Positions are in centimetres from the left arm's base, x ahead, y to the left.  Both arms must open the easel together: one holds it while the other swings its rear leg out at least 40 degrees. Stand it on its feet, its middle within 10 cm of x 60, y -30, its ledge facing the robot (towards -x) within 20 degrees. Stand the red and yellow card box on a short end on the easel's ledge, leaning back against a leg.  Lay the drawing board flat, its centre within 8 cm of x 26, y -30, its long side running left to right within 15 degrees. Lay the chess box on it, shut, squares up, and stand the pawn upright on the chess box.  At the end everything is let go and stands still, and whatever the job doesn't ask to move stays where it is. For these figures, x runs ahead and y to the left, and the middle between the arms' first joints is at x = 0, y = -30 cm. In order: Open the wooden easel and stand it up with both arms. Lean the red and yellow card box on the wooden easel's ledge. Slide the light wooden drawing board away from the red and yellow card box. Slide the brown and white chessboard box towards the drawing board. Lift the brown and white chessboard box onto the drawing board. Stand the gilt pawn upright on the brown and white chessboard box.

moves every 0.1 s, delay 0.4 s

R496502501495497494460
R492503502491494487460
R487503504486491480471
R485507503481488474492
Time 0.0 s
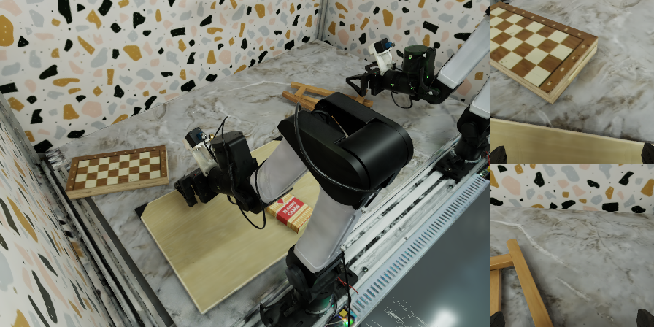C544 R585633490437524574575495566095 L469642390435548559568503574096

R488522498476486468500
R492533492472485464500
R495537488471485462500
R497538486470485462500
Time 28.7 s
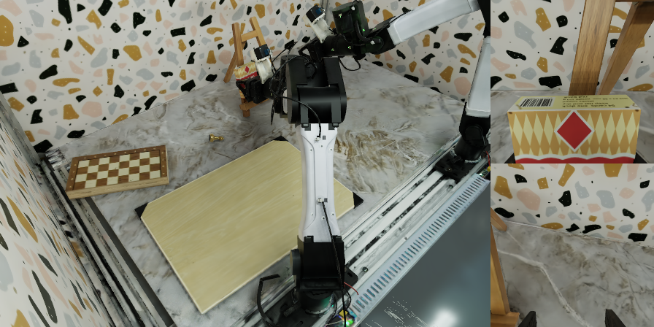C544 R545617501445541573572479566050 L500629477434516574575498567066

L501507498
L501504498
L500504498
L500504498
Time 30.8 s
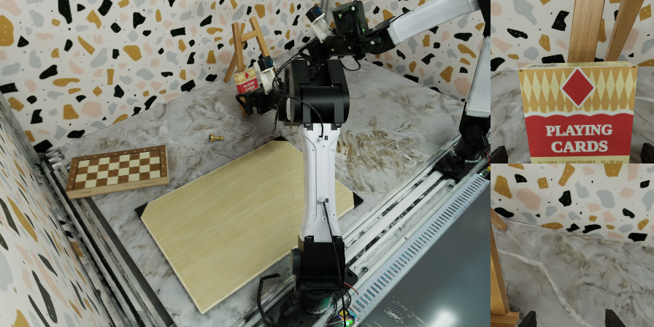C544 R545617501445541573572479566050 L505638468435524572575505566095

L461510426480498495500
L465514427479500494500
L469515427478502494500
L470516426477502493500
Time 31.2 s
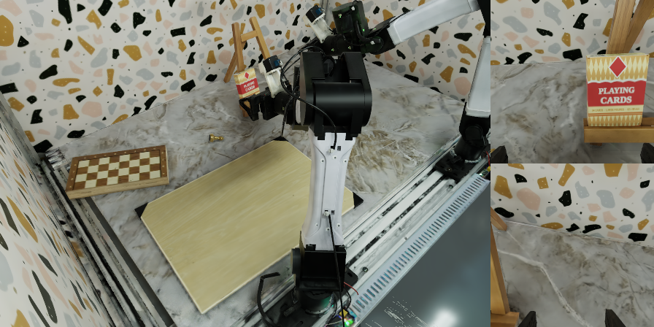C544 R545617501445541573572479566050 L501628446433529568573507568095

L471516426476503494500
L473518425475504493500
L474520424475504493500
L476521423474505492500
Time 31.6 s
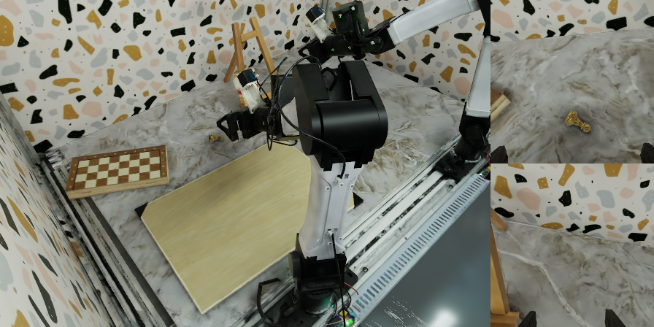C544 R545617501445541573572479566050 L488629422432544559570514570095

L477521424474506492500
L479521424474506491500
L481521424475507491500
L482521425475508490500
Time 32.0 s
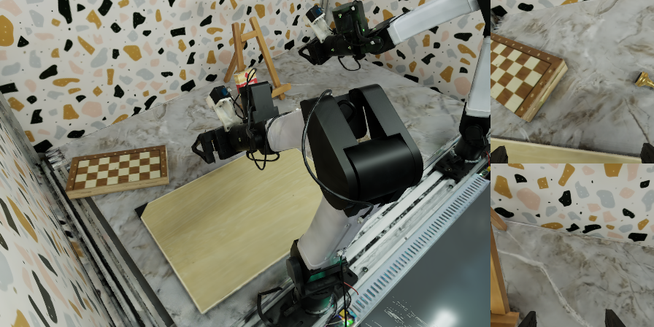C544 R545617501445541573572479566050 L475630398433557546568524569095

L483520426476508490500
L483518429477509490500
L481511433478509491500
L477506435480509492500
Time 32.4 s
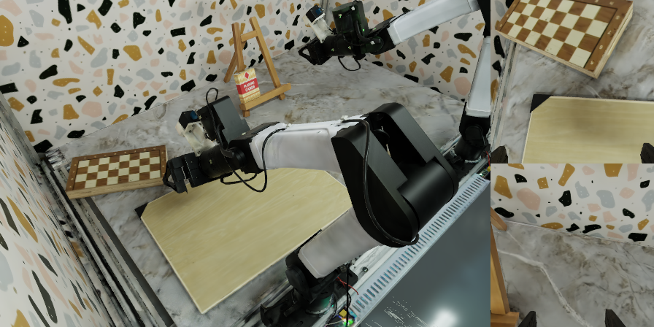C544 R545617501445541573572479566050 L463633373434570529567535566095

L476509440481509492500
L478513443483509492500
L486523462488510493500
L491529479493509495500
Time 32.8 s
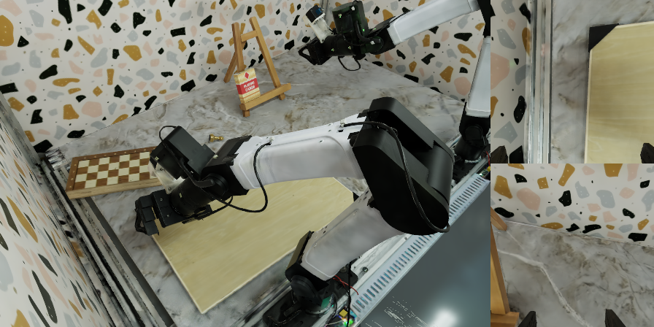C544 R545617501445541573572479566050 L454637347441580511568543559095

L494527495497509498500
L496524501500507499500
L497518501501505500500
L497514501502503501500
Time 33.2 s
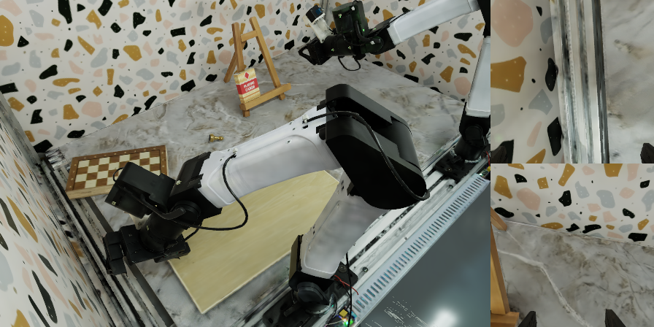C544 R545617501445541573572479566050 L448643330447585499573546550095

L499510501502502501500
L501507502503502500500
L501504502503502499500
L502504502502502499500
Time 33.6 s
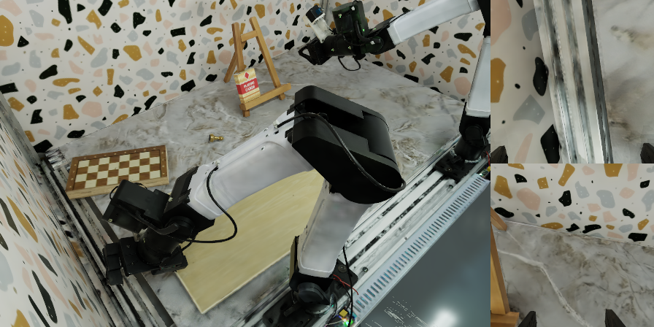C544 R545617501445541573572479566050 L447649330448585499576547546095

L503505501502502498500
L503505501502502498500
L504505501502502498500
L504504502
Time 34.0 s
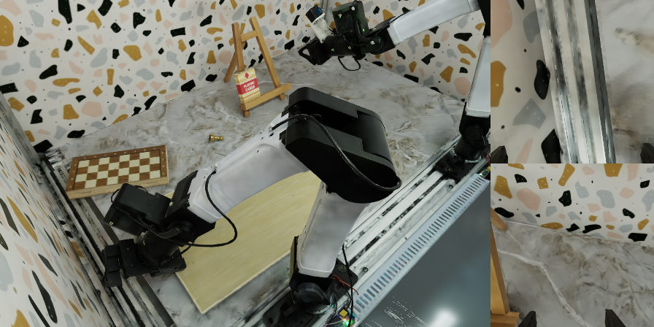C544 R545617501445541573572479566050 L446650330446584500575548546095

L503502502
hold
hold
hold
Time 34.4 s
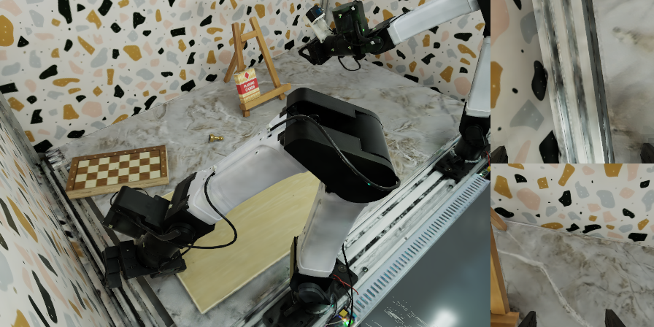C544 R545617501445541573572479566050 L447651330448585502576546546095

hold
L507500504
L515501508500499499500
L522503513
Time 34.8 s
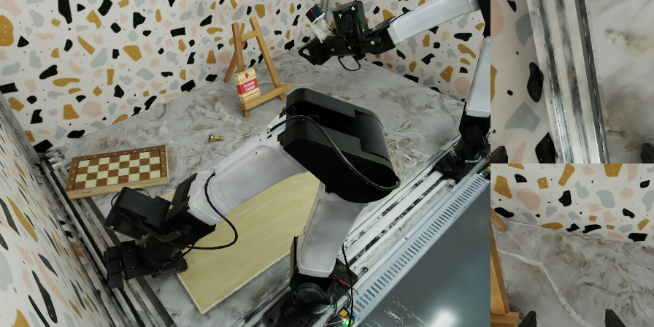C544 R545617501445541573572479566050 L447651331448585503577546546095

L527505516500499497500
L531507519499498495500
L535509520500498494500
L542510524500498493500
L546510525499498493500
L548509526499497493500
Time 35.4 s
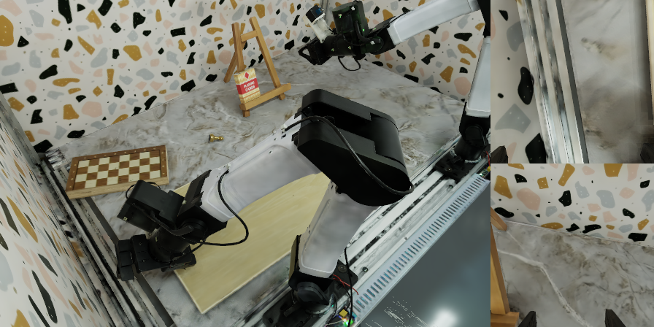C544 R545617501445541573572479566050 L451651335446584504576547545094

L547508524498495493500
L546508522498494494500
L545507520498493494500
L544506519498493495500
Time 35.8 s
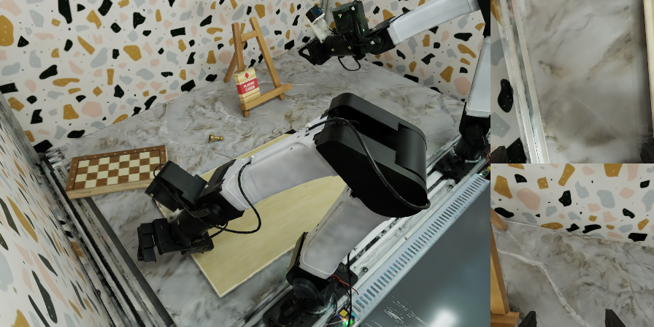C544 R545617501445541573572479566050 L461651346446584506577547543094

L543506518498492496500
L542505519498492496500
L541505519498492496500
L540504520497493496500
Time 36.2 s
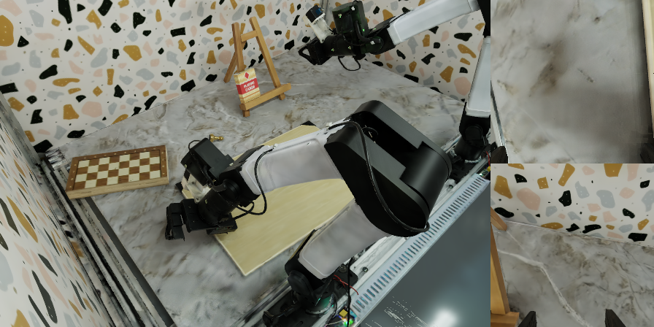C544 R545617501445541573572479566050 L472651357447585507578545543094

L539504520498493496500
L539504521498493496500
L538503521499493497500
L538503522499493497500
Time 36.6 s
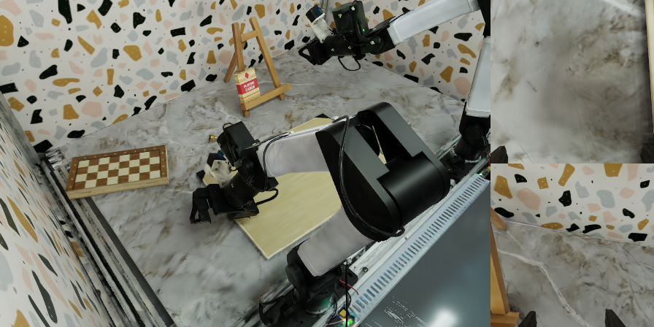C544 R545617501445541573572479566050 L484651367446584506577546544094

L538503523499494497500
L536503522499494497500
L534503521499494497500
L520499508499494498500
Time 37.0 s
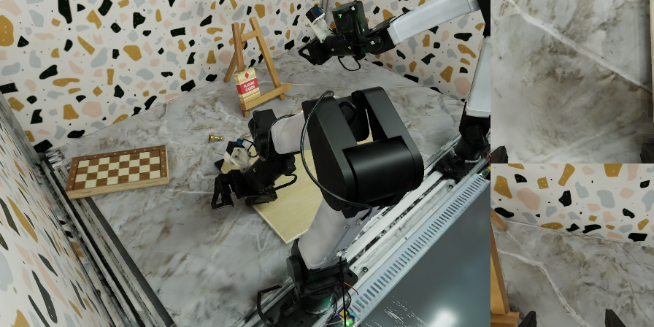C544 R545617501445541573572479566050 L494651377446584505577546545094

L508494497498495500500
L496476489498496500500
L489458489498497500500
L466451498503498500500
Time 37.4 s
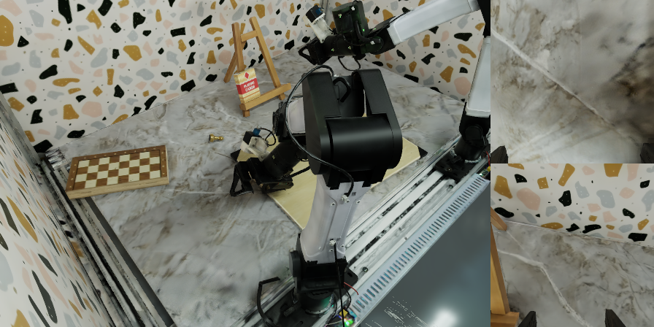C544 R545617501445541573572479566050 L503651385446584504576546546094

L443452506507498501500
L428467510508500501500
L426476517508503500500
L426479527511505500500
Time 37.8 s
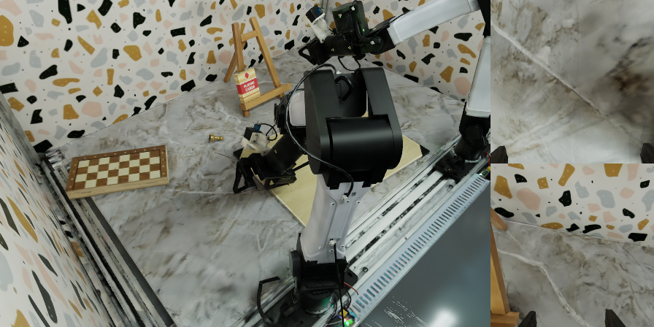C544 R545617501445541573572479566050 L501643385449586504575542551094

L424480534513506501500
L423484535514506501500
L422486535515505501500
L421489535516505501500
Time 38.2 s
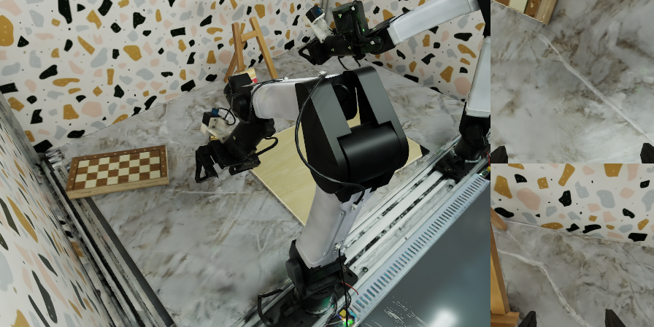C544 R545617501445541573572479566050 L476636386450587507571536560094

L421492535516504501500
L422496534516504502500
L423499533516503502500
L423502533516503501500
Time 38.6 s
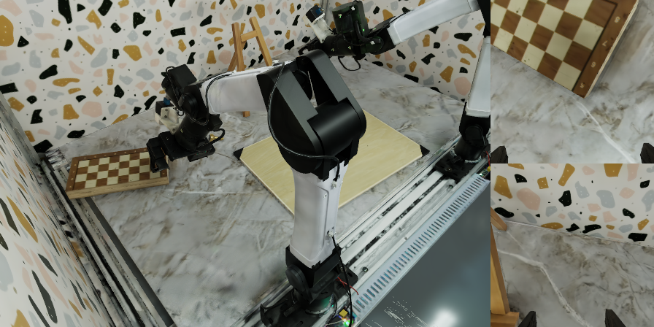C544 R545617501445541573572479566050 L451635393453586519572526565094

L423503532516502501500
L426503530516502501500
L432504527515501500500
L445503523512501500500
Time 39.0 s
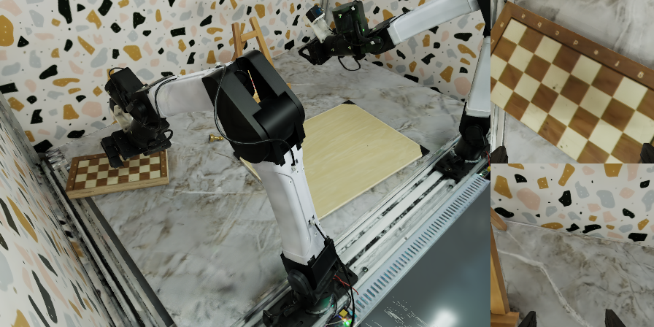C544 R545617501445541573572479566050 L425638401453583530572515568094

L458503519509501499500
L480503511505501497500
L494502506503501497500
L502501502501500497500
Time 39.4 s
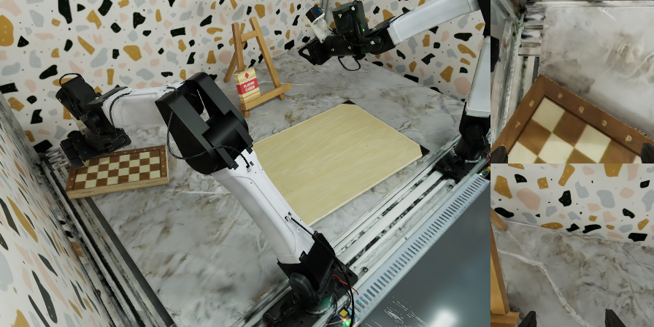C544 R545617501445541573572479566050 L400641409451576543571506570094

L502500501
hold
hold
hold
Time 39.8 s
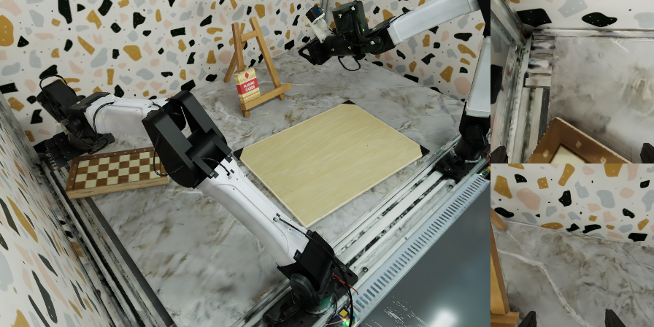C544 R545617501445541573572479566050 L395642412453575547572502569094

L499498501
L499498501
L499498501
hold
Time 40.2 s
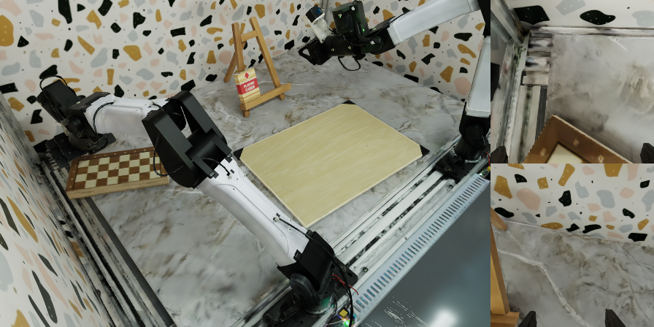C544 R545617501445541573572479566050 L395642412454575547572501570094

hold
hold
R500500500500500500531 L496509504
R500500500500500500531 L492517507
